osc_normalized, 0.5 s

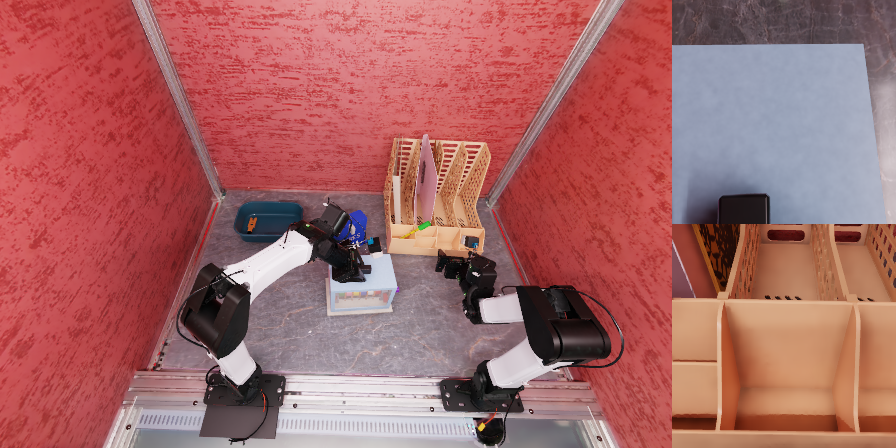R 388 -306 99, 94 -5 -33, -5 -100 1, 89. L 269 9 170, 0 -67 -74, -100 -6 5, 40. Camera -135 86 872, 63 0 -77, 2 -100 2

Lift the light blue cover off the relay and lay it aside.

[0.000, 0.000, 0.000, 0.000, 0.000, 0.000, -1.00, -0.001, -0.002, 0.000, -0.007, -0.004, 0.003, 0.11]
